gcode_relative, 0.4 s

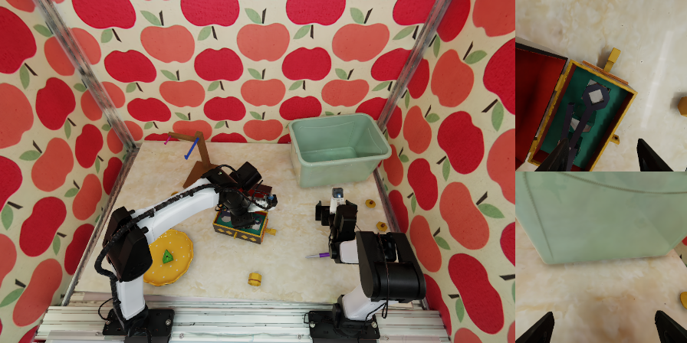R 380 -329 78, 91 -11 -40, -6 -99 13, 93. L 288 -17 138, 8 -24 -97, -98 -19 -3, 61. Camera -87 -64 885, 61 2 -79, 1 -100 -1

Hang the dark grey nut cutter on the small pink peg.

T2 G91 G1 X6.1 Y-13.7 Z-3.1 A2.3 B1.9 C-14.3 S61.9
